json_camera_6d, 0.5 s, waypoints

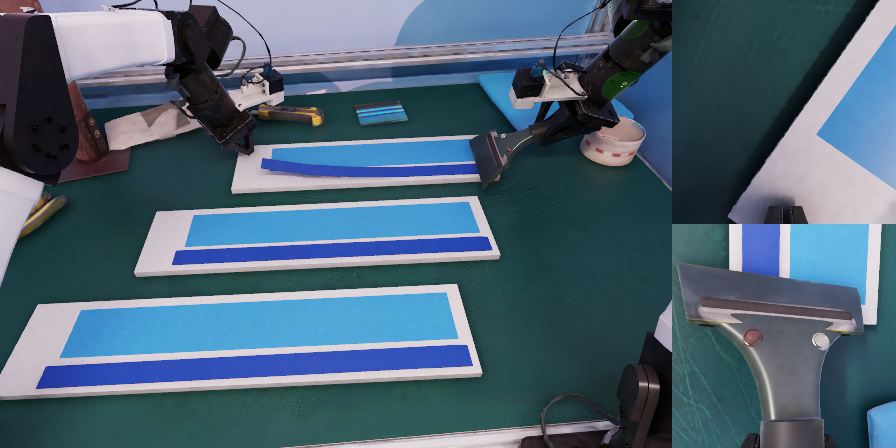R 325 -144 669, -33 48 81, -5 -87 49, 29. L -157 -135 755, 29 44 85, 60 61 -52, 6. Camera 462, -3 -70 -71
{"right": {"position": [0.325, -0.144, 0.669], "rotation": [-0.942, -0.124, -0.311, -0.047, -0.871, 0.489], "gripper": 0.029}, "left": {"position": [-0.157, -0.135, 0.755], "rotation": [0.744, -0.662, 0.091, 0.603, 0.606, -0.518], "gripper": 0.006}}

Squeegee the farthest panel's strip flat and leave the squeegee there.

{"right": {"position": [0.270, -0.140, 0.671], "rotation": [-0.960, -0.086, -0.268, -0.058, -0.870, 0.489], "gripper": 0.023}, "left": {"position": [-0.159, -0.124, 0.758], "rotation": [0.749, -0.652, 0.118, 0.602, 0.595, -0.533], "gripper": 0.006}}
